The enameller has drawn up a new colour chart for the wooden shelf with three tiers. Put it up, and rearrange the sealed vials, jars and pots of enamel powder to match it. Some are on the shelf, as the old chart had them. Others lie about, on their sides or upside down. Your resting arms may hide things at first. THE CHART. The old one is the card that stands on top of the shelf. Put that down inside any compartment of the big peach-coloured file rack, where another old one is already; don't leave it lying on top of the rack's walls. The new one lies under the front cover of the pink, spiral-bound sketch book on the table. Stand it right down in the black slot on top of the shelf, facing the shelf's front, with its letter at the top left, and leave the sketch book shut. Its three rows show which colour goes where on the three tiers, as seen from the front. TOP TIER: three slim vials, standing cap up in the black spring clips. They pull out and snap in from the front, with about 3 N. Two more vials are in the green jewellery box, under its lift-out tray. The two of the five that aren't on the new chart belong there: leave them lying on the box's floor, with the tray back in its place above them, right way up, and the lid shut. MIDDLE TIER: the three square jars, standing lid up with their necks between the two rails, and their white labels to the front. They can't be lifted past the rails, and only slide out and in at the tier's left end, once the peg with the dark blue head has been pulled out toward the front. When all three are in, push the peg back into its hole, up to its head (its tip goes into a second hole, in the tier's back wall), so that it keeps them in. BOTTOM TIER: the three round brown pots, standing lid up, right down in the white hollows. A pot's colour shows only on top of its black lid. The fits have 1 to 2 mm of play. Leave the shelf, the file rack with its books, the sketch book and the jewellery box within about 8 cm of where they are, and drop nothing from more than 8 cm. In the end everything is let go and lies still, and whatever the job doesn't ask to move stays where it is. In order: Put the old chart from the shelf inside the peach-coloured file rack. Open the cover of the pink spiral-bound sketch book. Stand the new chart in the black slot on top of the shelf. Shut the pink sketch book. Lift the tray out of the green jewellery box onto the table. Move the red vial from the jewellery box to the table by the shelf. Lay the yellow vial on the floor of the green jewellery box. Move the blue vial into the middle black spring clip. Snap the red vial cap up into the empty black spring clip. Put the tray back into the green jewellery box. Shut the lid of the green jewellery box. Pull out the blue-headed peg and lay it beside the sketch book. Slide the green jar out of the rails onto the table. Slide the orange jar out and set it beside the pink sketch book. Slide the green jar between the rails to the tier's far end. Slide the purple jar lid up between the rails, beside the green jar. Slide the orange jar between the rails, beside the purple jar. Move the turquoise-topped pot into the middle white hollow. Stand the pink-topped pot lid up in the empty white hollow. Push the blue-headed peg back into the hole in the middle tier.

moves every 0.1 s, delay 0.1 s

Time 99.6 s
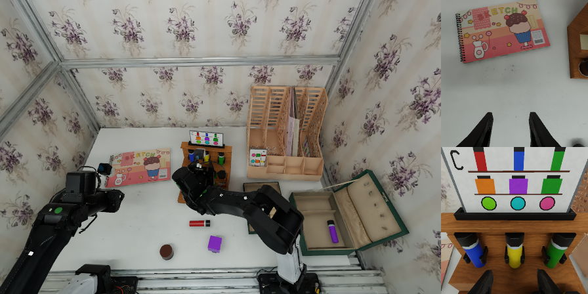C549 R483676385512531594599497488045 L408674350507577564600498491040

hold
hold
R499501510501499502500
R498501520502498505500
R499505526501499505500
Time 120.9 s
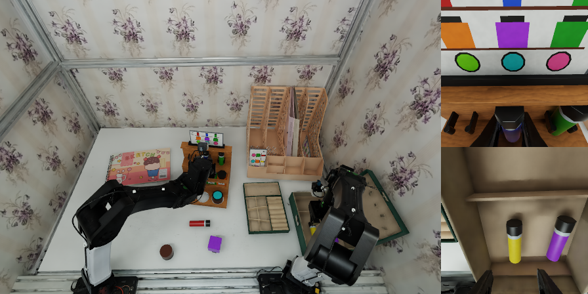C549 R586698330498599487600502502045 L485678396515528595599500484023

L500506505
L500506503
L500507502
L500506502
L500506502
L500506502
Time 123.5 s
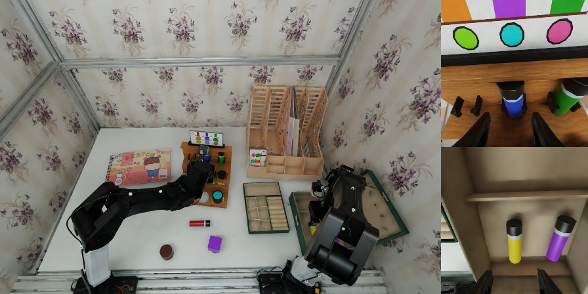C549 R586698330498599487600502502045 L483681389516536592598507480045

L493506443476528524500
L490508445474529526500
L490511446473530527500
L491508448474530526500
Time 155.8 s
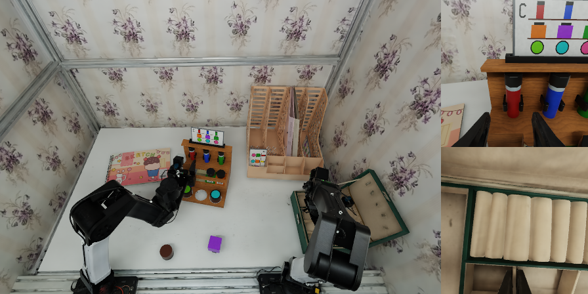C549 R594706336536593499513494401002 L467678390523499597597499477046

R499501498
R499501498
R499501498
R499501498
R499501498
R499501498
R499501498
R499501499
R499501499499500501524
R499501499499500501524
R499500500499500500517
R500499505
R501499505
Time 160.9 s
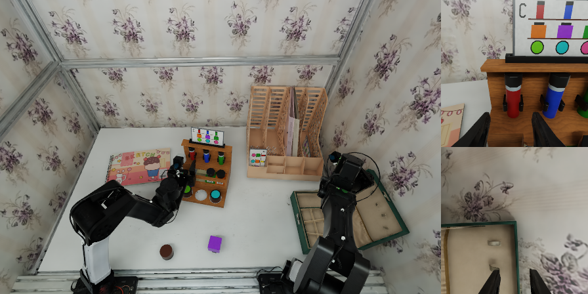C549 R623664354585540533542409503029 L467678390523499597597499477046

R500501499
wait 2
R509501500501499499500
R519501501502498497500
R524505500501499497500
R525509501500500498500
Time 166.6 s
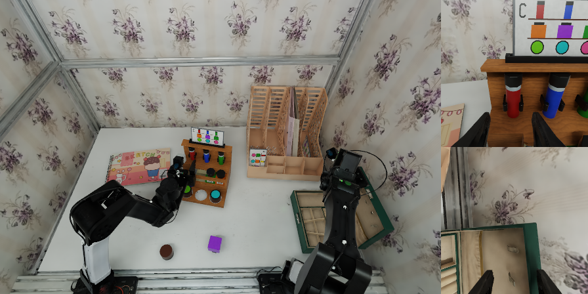C549 R616666355569562536568427496044 L467678390523499597597499477046

R501500496494496504500
R498500496494495500500
R499500495494495498500
R499500495494495498500
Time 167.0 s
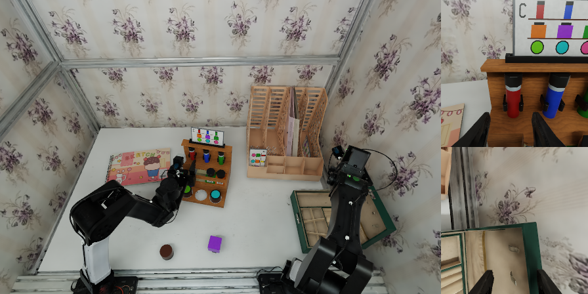C549 R616666355566566536572430495044 L467678390523499597597499477046

R499500495494495498500
R499500496494495497500
R499500496494496497500
R499500496495497498500
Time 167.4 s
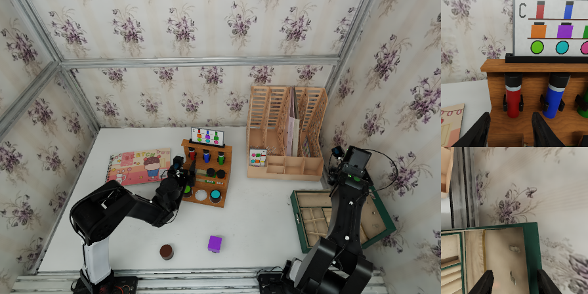C549 R616666355566566536571430499044 L467678390523499597597499477046

R499500497497498499500
R499499497
R500500498
hold
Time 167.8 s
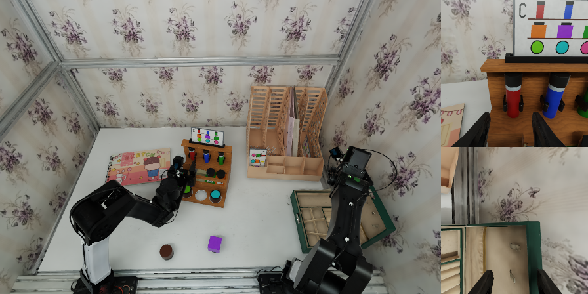C549 R615666354565567536571429503044 L467678390523499597597499477046

hold
hold
R501497501500499503509
R500495502499497506509
R510496504501497509505
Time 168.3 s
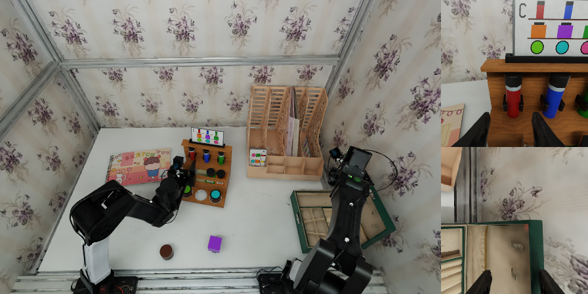C549 R615666353564569535572431504050 L467678390523499597597499477046

R520496508504498510500
R526502508504500510500
R526507508503501509500
R519503508503501503500
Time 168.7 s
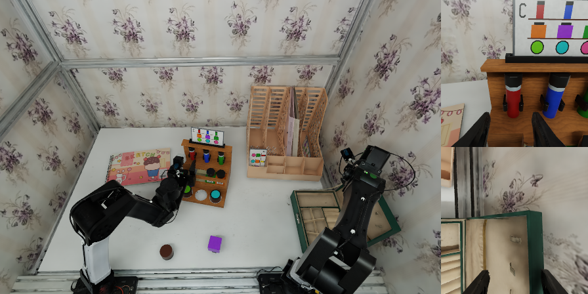C549 R622667351556576533580440502053 L467678390523499597597499477046

R513498508503502499500
R499494508504501494500
R490493508505502489500
R481493507505502487495
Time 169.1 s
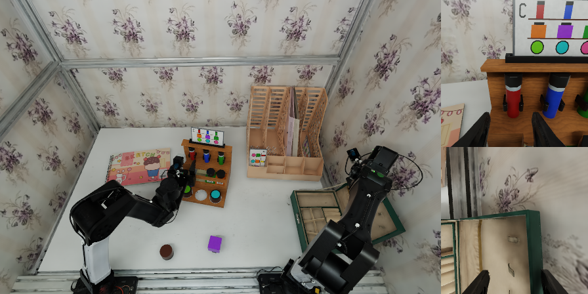C549 R624668351557575532580439500053 L467678390523499597597499477046

R474493505505502486495
R471495505505502487493
R469498504505502487500
R466503505506501488500
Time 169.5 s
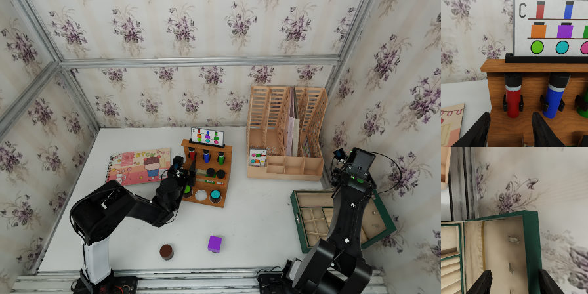C549 R614666352568565534570428499045 L467678390523499597597499477046

R463507505506501489500
R461513505507501491500
R460519506508500492500
R460527506507499493500
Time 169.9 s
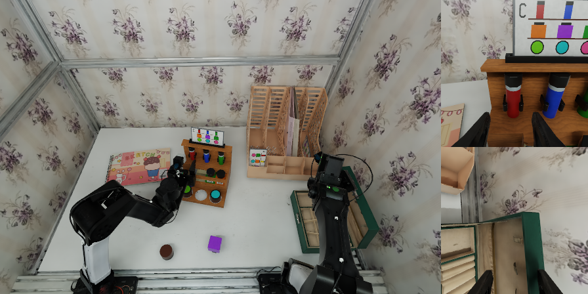C549 R603667352574556538562421497045 L467678390523499597597499477046

R460533506506498495500
R460541506501495497500
R459546505497492499500
R472538504497494502500
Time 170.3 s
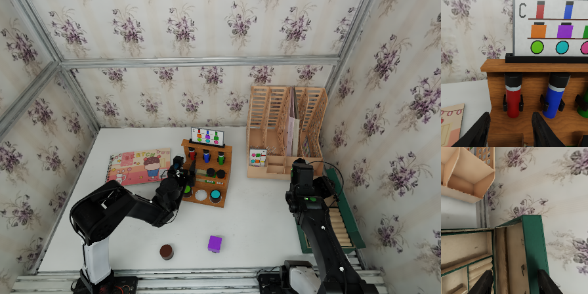C549 R589672353576547544554416496045 L467678390523499597597499477046

R486530502497497503500
R497519501499500503500
R500513500
R501507500
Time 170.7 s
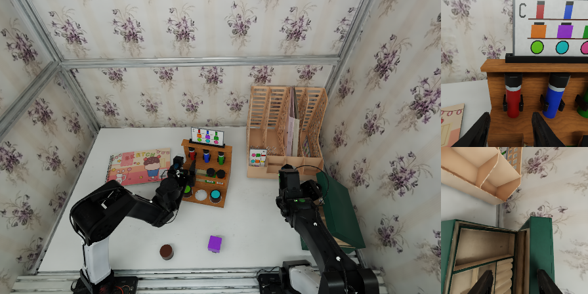C549 R583681355572551547556417505045 L467678390523499597597499477046

R502505499
R502505499
R502503499
R502501499
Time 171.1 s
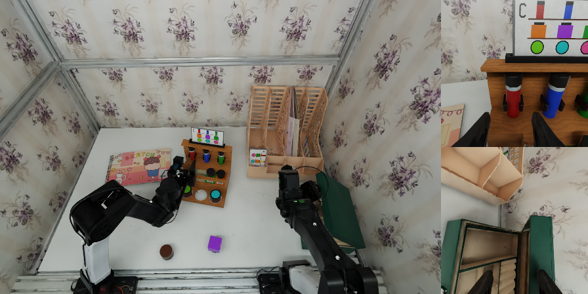C549 R583682355572551547557418503045 L467678390523499597597499477046

R502500499
R502499499
R502499499
R502499499
R502499499
R502499499
R502499499
R502499499
R502499499
R501499499
hold
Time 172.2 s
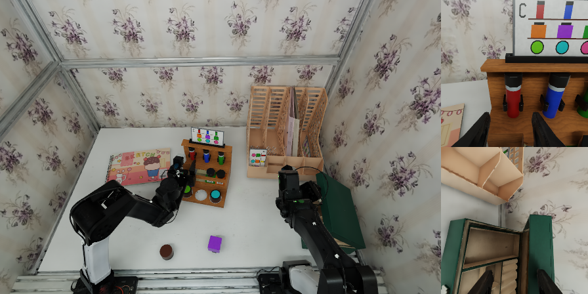C549 R583682355572551547557418503045 L467678390523499597597499477046

hold
R496506501502502501500
R491513503506503503500
R485522505506502504500
R482528506505501504500
R483529505504500504500
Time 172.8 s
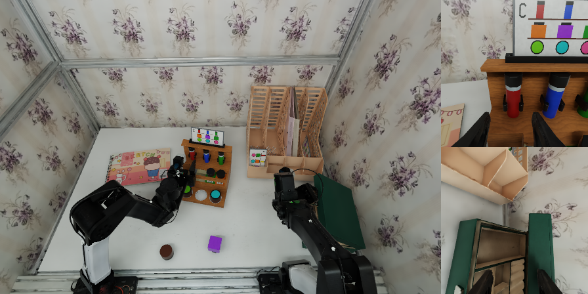C549 R580689355572552546558418501045 L467678390523499597597499477046

R485527505504500504500
R488521506505500504500
R490516507506500504500
R491515506505499503500
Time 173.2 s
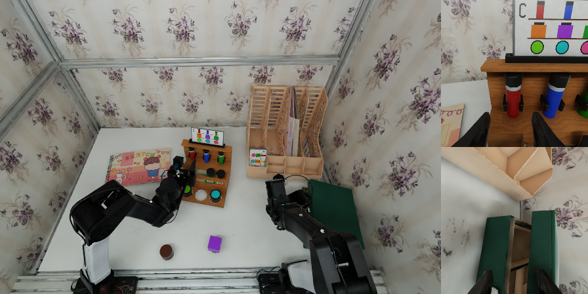C549 R578698354572554544559419503045 L467678390523499597597499477046

R491516504502498502500
R493511503502499502500
R494504503503500502500
R491498504504500502500
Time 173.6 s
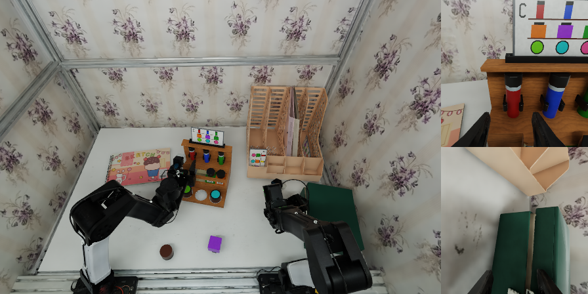C549 R577704353572555543559419505045 L467678390523499597597499477046

R488497503503500502500
R485495506503499501500
R480492512504497502500
R481490516506496503500
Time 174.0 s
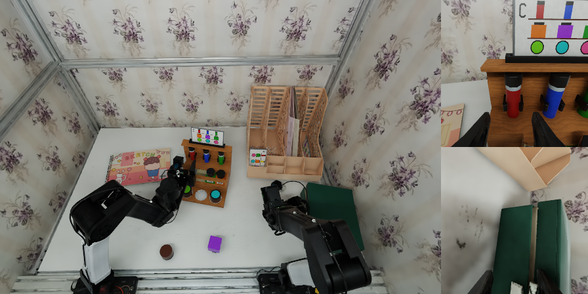C549 R576705351574554540557418505045 L467678390523499597597499477046

R483489518507496504500
R487490517506497505500
R487491516506497505500
R487491516506496505500
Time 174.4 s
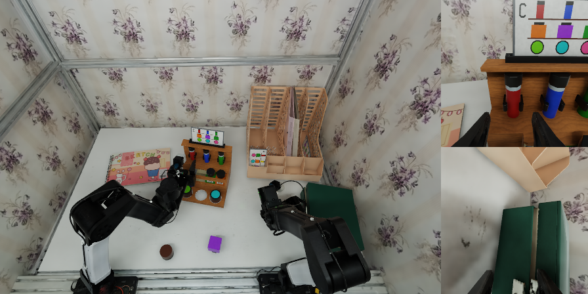C549 R575705351574554541557418504045 L467678390523499597597499477046

R487492516506496505500
R488493514505497504500
R490495512504497504500
R493498508503498504500
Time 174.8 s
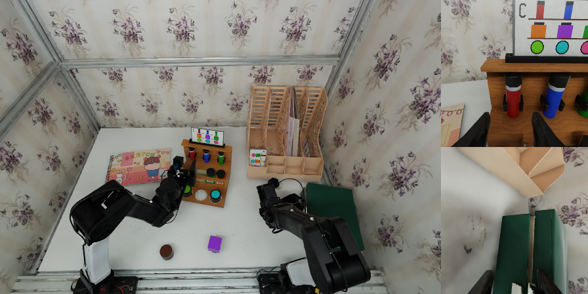C549 R574703354573553544558419503045 L467678390523499597597499477046

R496501503501499503500
R498501501
hold
hold
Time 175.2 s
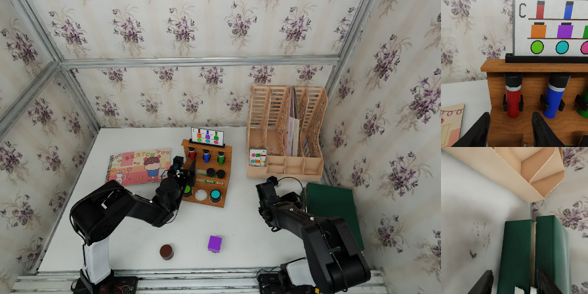C549 R572703355571555545560420502045 L467678390523499597597499477046

hold
hold
R503490502499497500507
R505481503498494500507
R516478502501496500500
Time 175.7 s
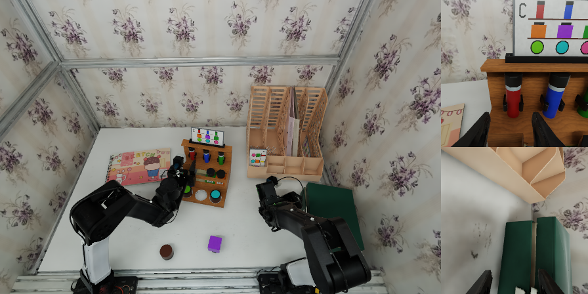C549 R572701356569555547561421503051 L467678390523499597597499477046

R527482500503498499500
R527496497501500498500
R521509494499500498500
R510516495
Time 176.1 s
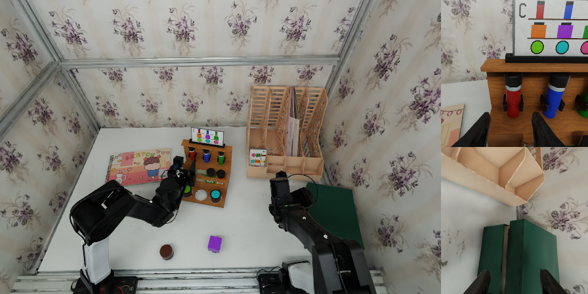C549 R580696356570553548562421497051 L467678390523499597597499477046

R504517497
R503520495496500499500
R503524491494500498500
R503519492495500499500
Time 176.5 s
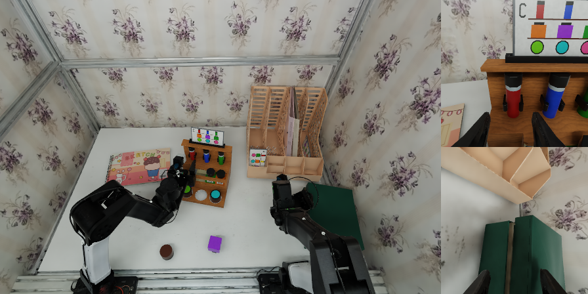C549 R580700356569553548561421500051 L467678390523499597597499477046

R503514492497500499500
R503516488493500499500
R503518485490500499500
R504513481489501499500
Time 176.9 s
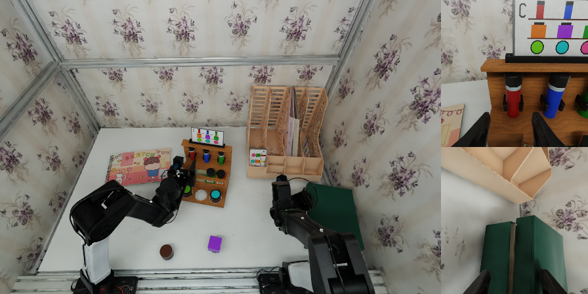C549 R581700356570552549561421498051 L467678390523499597597499477046

R504507478487502498500
R500499479488503498500
R497492482490504498500
R490482495496501499500
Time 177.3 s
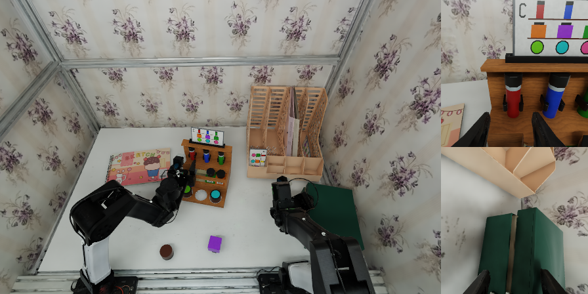C549 R580700353570555545561421502051 L467678390523499597597499477046

R485475505501500499500
R490482503
R498491498
R505500492498503497500
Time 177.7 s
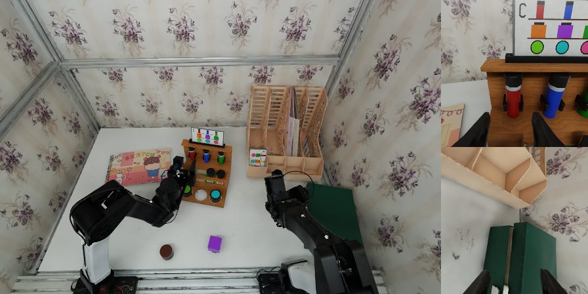C549 R574692357568555549563422501051 L467678390523499597597499477046

R506501491497503497500
R506500493498502497500
R505500493498502497500
R505499495499502497500
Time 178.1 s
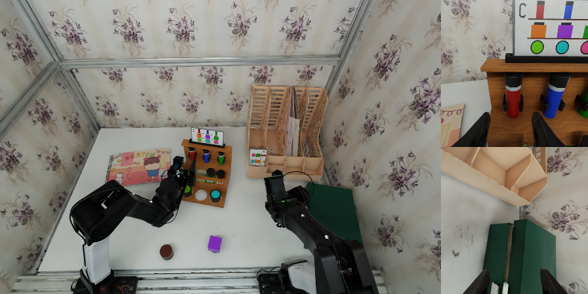C549 R575693356568556547562422502051 L467678390523499597597499477046

R504500496
R502501497
R501501498
R501502498
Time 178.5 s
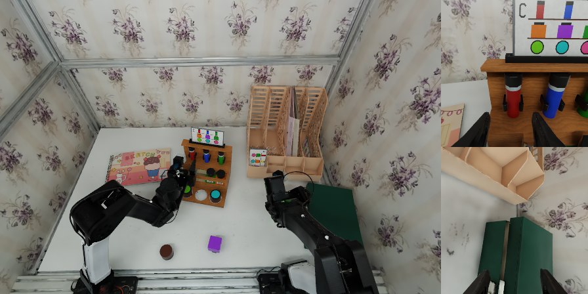C549 R576692355570554546560420501051 L467678390523499597597499477046

R500502499
R500502499
hold
hold
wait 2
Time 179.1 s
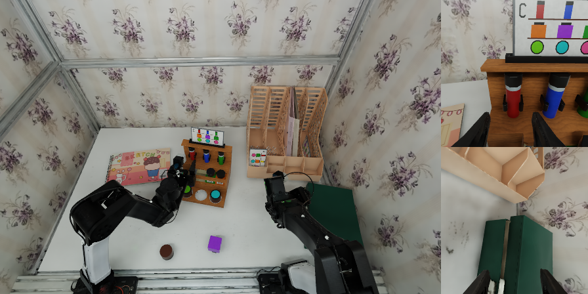C549 R576693354571554545560420502051 L467678390523499597597499477046

hold
L493519481484497506500
L487539461468495513500
L484534444463495513494
L483522439465494510494
L485522438469495508500
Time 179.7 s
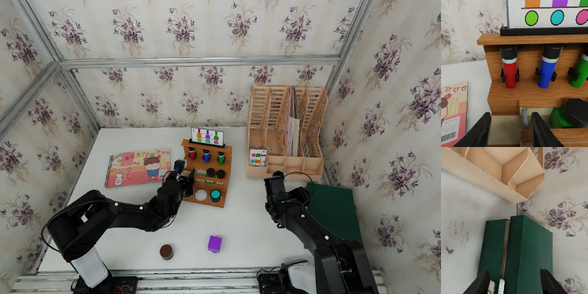C549 R576693354571554545560420502051 L466681378523525594597501476041

L487529436470496508500
L495531450476499506500
L501526466482501504500
L499522493490498503500
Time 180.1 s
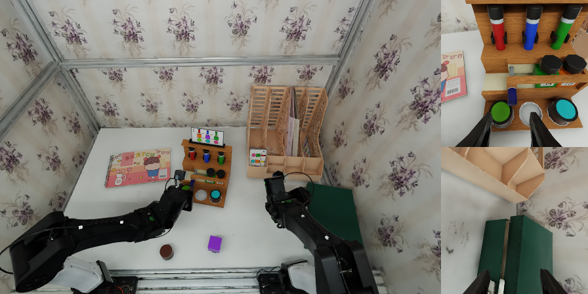C549 R576693354571554545560420502051 L467687362523547585597500474041

L498517511495497502500
L500510514498497501500
L500503511
L503494507501499497500
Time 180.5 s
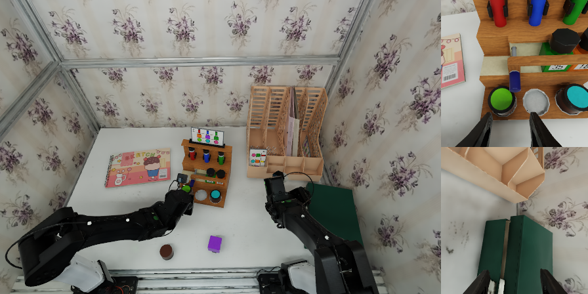C549 R576693354571554545560420502051 L466694363519553583597503476041

L504491506502499496500
L504491506502499497500
L503492506502499497500
L502493505
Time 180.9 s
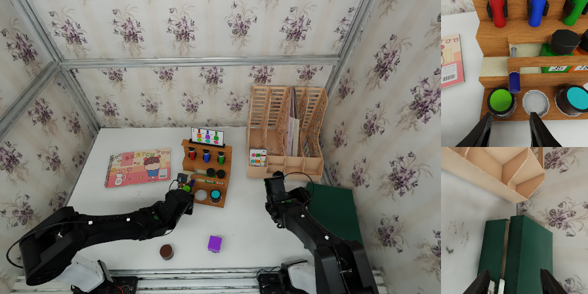C549 R576693354571554545560420502051 L467693364520552583597501476041

L501497503
hold
hold
hold
